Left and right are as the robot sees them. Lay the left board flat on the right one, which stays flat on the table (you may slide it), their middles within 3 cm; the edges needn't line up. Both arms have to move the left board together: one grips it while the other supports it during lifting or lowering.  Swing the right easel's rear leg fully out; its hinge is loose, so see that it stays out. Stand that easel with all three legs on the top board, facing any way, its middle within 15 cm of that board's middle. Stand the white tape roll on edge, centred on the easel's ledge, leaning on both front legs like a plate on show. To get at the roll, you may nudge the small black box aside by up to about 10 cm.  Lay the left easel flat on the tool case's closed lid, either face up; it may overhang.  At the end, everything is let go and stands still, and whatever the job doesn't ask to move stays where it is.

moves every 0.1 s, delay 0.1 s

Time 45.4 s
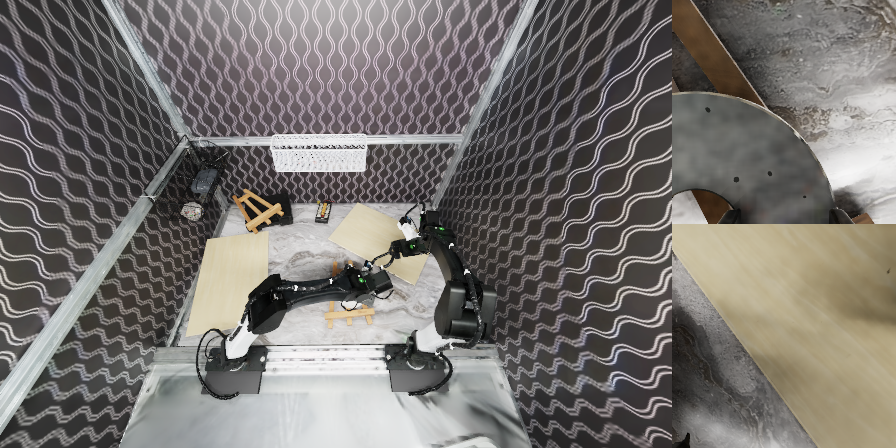C551 R562692373474588539594515529093 L521710336511593534595500468041

L492481510504495499490
L494480510504496498490
L494480510503497498490
L494481509503497498490
L495481508503498498490
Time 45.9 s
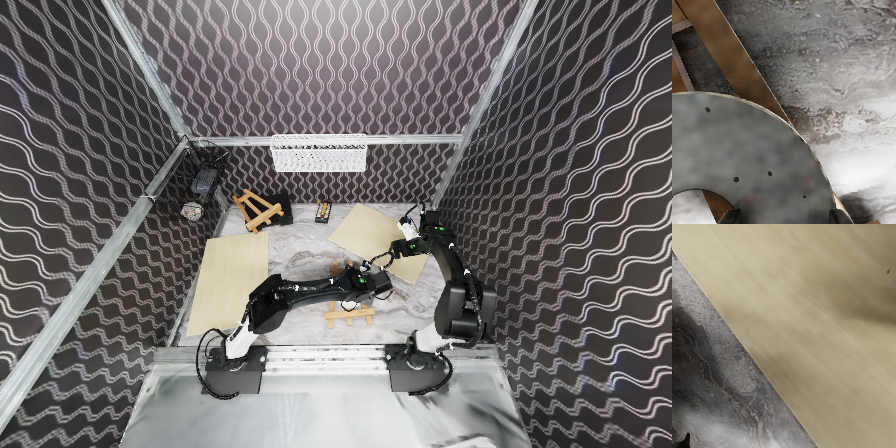C551 R562692373474588539594515529093 L520711337509593536596502471041

L498481506503499498490
L500482504502499497490
L502483502502500496490
L502489501501500497490
L501496500
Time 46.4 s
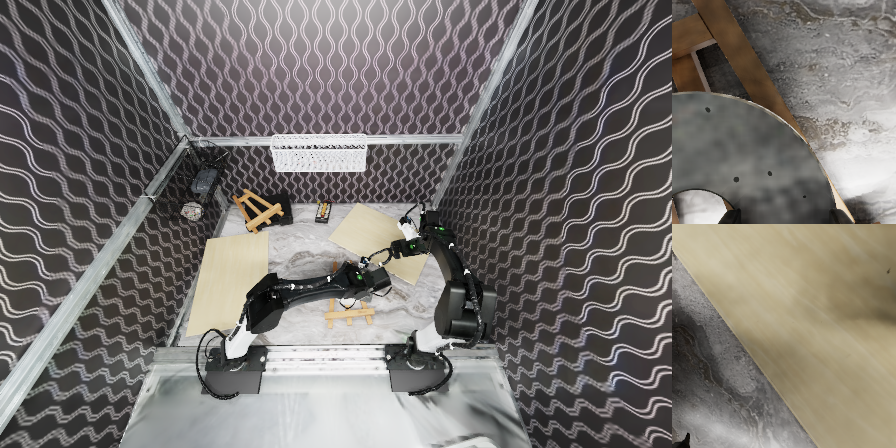C551 R562692373474588539594515529093 L519705339511592538596500473041

L500503500
L500506499
L500505499
L500505499
L500505499
L500505499
L500505499
L500505499
L500505500
L500505499
L500505499
L500505499
L500504499
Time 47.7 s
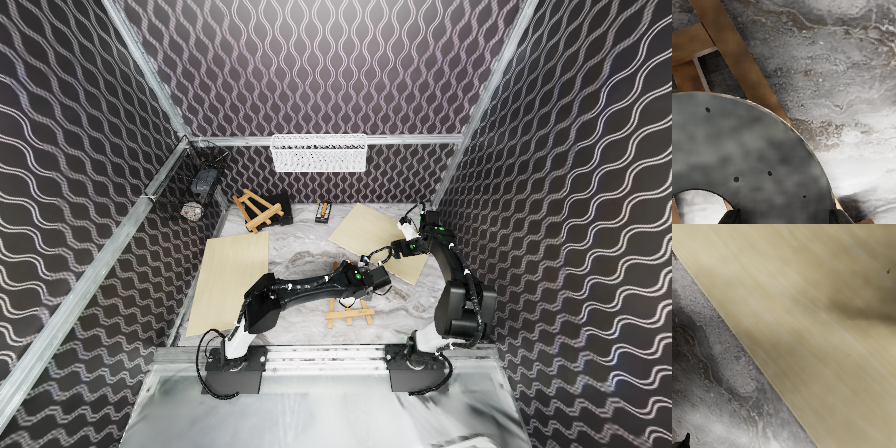C551 R562692373474588539594515529093 L520705339511592539596499473041

L499512498
L498519498
L497530497
L499534498
L502530499
L505524500
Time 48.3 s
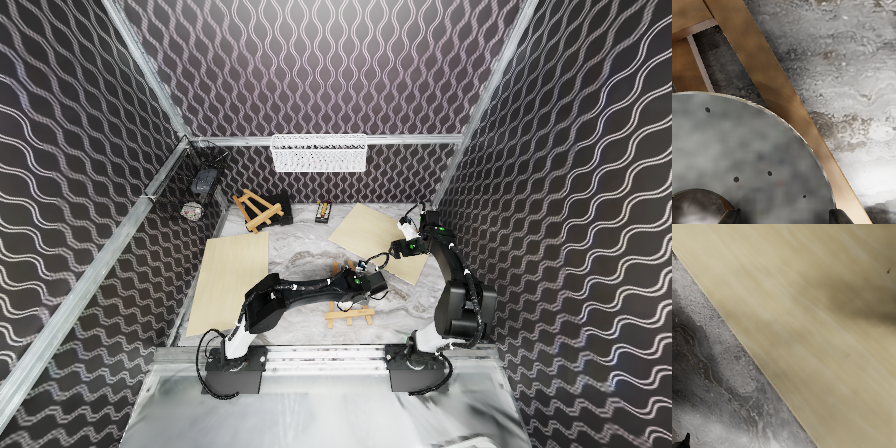C551 R562692373474588539594515529093 L517716338508592537596502473041

L507515500
L507509500
L505508499
L503508498
L502508497
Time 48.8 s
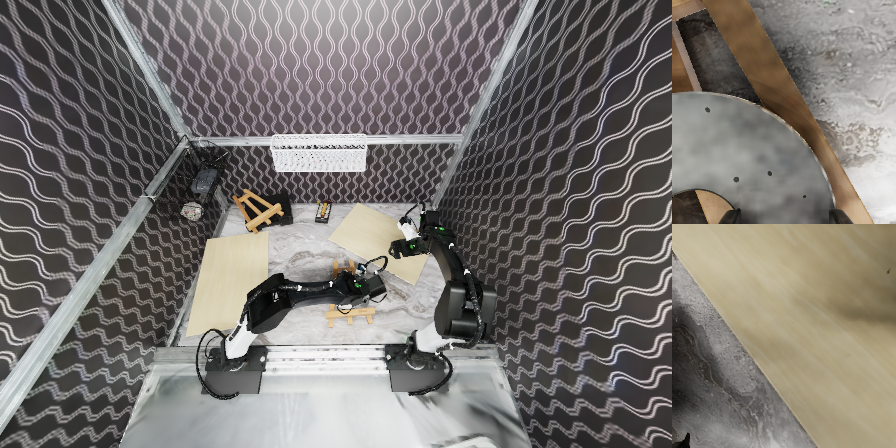C551 R562692373474588539594515529093 L518718339510591539596501473041

L502508497
L502507497
L502507496
L502507496
L502507496
L501507497
L501506497
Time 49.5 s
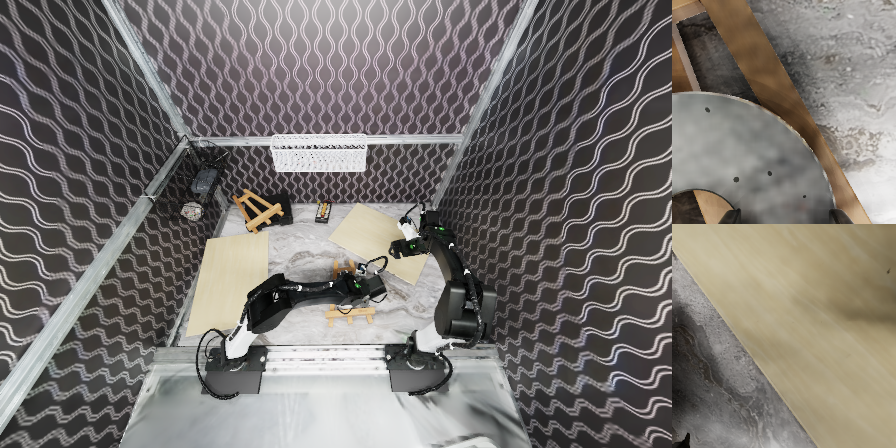C551 R562692373474588539594515529093 L518718339510591540596501473041

L500506497
R500500499 L500506496497500501519
R500501499499499499500 L500506496497500501519
L500504497498500501521
L499494500500500500508
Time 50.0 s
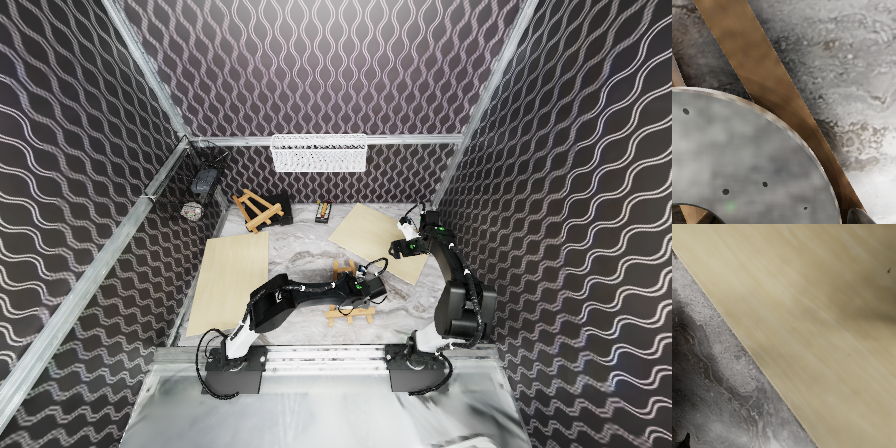C551 R562693373474588538594515529093 L519722338511592538596500473062

L498494500
L498494501
L498493501
L498494501
L498485497
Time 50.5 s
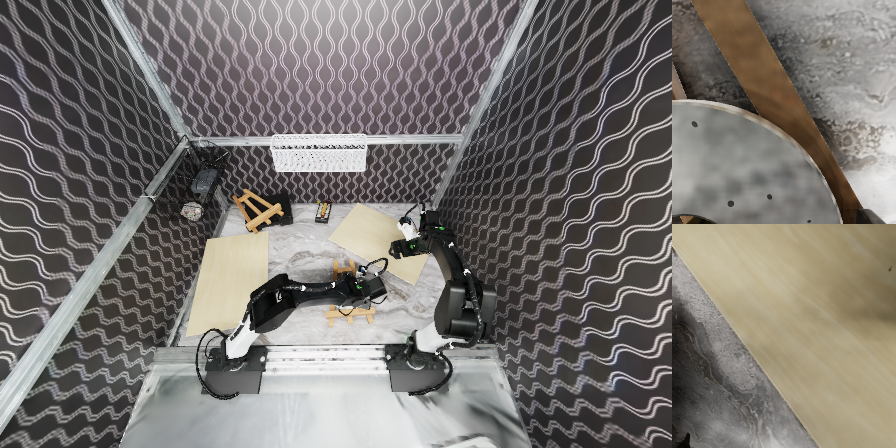C551 R563693373474589538594515530093 L519722338511592537596500473066

L497476493
L494462489
L494449487
R494501500499500501500 L484439494504497496500
R490501500 L470436501506494495500
R469503500495501502500 L447454511507489496505
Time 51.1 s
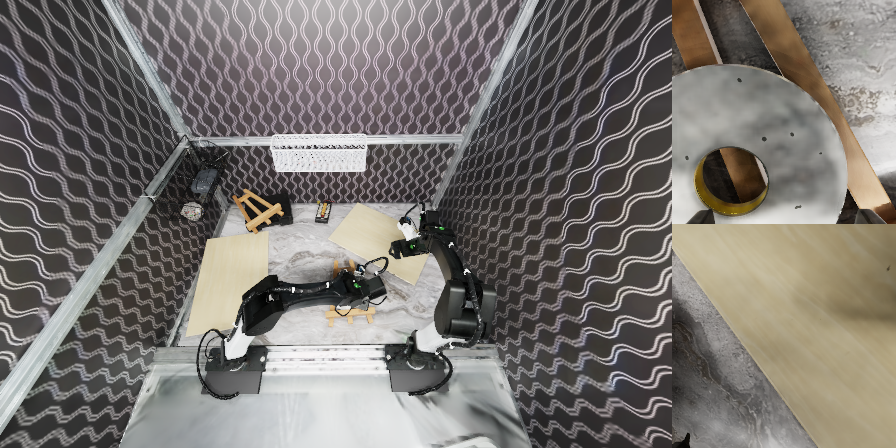C551 R562693373474589538594515530093 L514708334510593536596500473066

R451505500492502503500 L428474517508486498505
R433507500489504505500 L419490524509483499505
R428508500488507505500 L422494527510482498500
R427509500486509505500 L430490527512483495500
R427508500486510505500 L433487527513484493500
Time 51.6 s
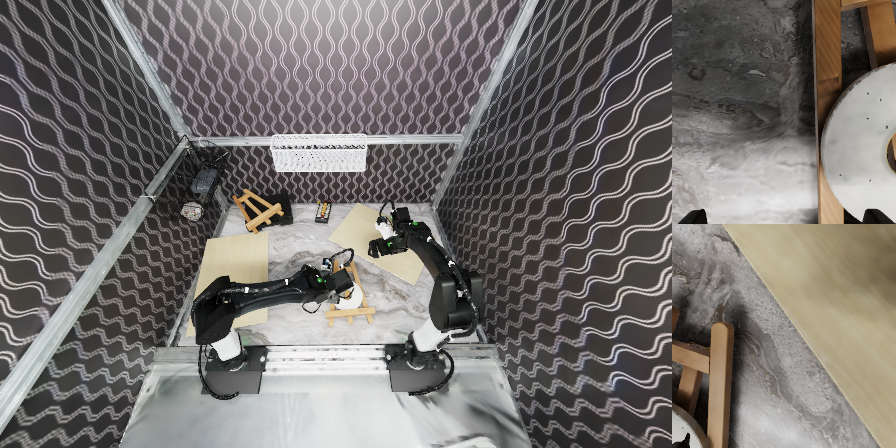C551 R535695374469591526592521533093 L481705338500591541600504492073

R427508500486511505500 L432487528513484493505
R427509499485511505500 L431488528513485495505
R427509498485510504500 L430489528513486496505
R427509498485510504500 L430491527513487497500
R427509496484509504500 L429491526513488498500
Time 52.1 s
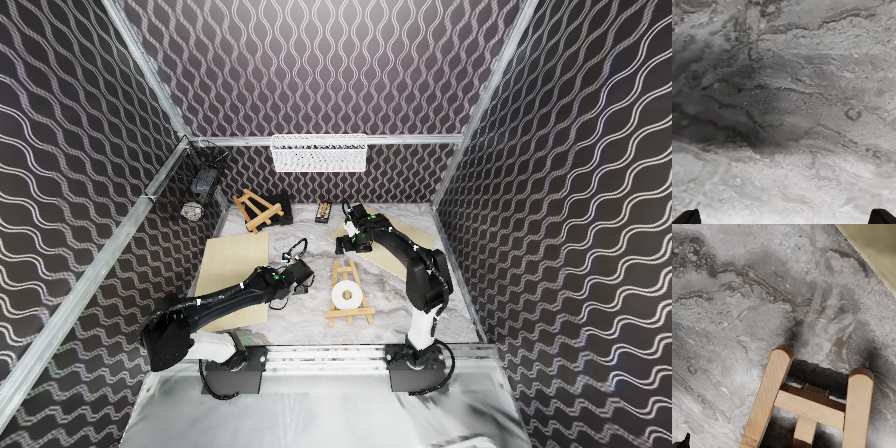C551 R503698376466593514592530525093 L449703345494587549599498517079

R426509495483509504500 L430491526513489499500
R428514494483508505500 L431491526512490499505
R431519492483507504500 L432492526511492499505
R449526489484507503500 L433492526511493499505
R463530490487506501500 L434491526512494499500
